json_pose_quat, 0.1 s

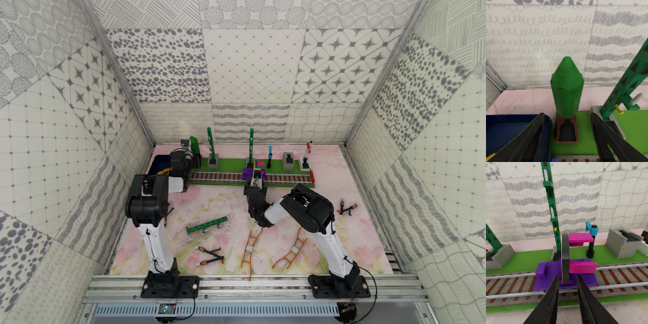R 439 -16 83, 99 -6 -13, -6 -100 -5, 27. L 554 296 133, 96 -4 -26, -4 -100 0, 66. Camera -135 44 878, 64 0 -76, 0 -100 0
{"right": {"position": [0.439, -0.016, 0.083], "rotation": [0.002, 0.750, -0.041, 0.660], "gripper": 0.027}, "left": {"position": [0.554, 0.296, 0.133], "rotation": [0.012, 0.794, -0.016, 0.608], "gripper": 0.066}}

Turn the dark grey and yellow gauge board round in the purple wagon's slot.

{"right": {"position": [0.447, -0.012, 0.077], "rotation": [0.006, 0.753, -0.022, 0.657], "gripper": 0.026}, "left": {"position": [0.555, 0.296, 0.133]}}
